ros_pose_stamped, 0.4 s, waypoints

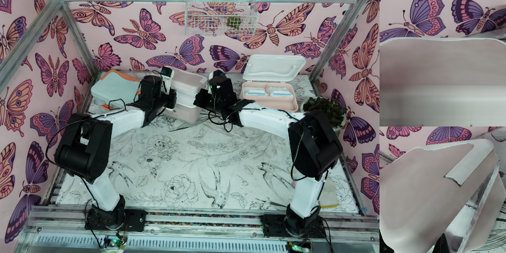R 437 31 171, 69 53 -50, 15 -78 -61, 0. L 469 137 167, 83 -33 -45, -37 -93 0, 21. Camera -161 37 842, 56 3 -83, 4 -100 -1
right_pose: {position: {x: 0.4366, y: 0.0314, z: 0.1713}, orientation: {x: -0.864, y: 0.054, z: -0.377, w: 0.329}}
right_gripper: {position: 0.0000}
left_pose: {position: {x: 0.4688, y: 0.1366, z: 0.1668}, orientation: {x: 0.837, y: -0.159, z: 0.515, w: 0.099}}
left_gripper: {position: 0.0206}

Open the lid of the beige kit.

right_pose: {position: {x: 0.4365, y: 0.0315, z: 0.1717}, orientation: {x: -0.863, y: 0.055, z: -0.379, w: 0.329}}
left_pose: {position: {x: 0.4885, y: 0.1283, z: 0.2188}, orientation: {x: 0.869, y: -0.165, z: 0.458, w: 0.089}}
left_gripper: {position: 0.0203}
